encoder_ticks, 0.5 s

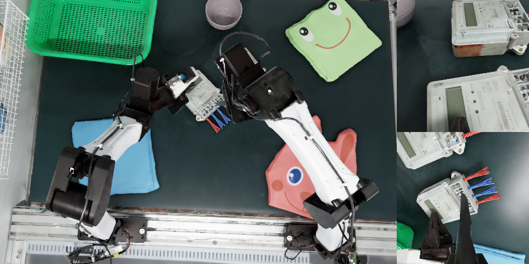R joints 38 124 133 -85 -1 111, 357 -16 207, 16 16 -97, -94 -29 -20, 18. L joints -16 112 56 15 31 26, 429 97 63, 48 -67 -56, -82 -58 -2, 0. Camera 175 59 940, 13 1 -99, 4 -100 0
2476,3461,3557,1081,2032,3311,18,1871,3319,2680,2221,2399,2340,0

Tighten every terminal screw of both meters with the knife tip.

2472,3453,3531,1093,2025,3372,0,1870,3321,2677,2202,2392,2338,0
